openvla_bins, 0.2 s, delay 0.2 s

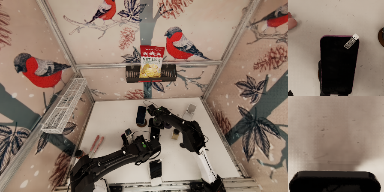R 97 253 932, -1 59 81, 99 14 -9, 72. L -80 290 715, -41 2 91, 83 -41 38, 92. Camera 893, -1 -69 -72

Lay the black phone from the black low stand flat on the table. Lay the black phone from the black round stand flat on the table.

128 129 129 127 128 128 159 128 128 128 128 128 128 254
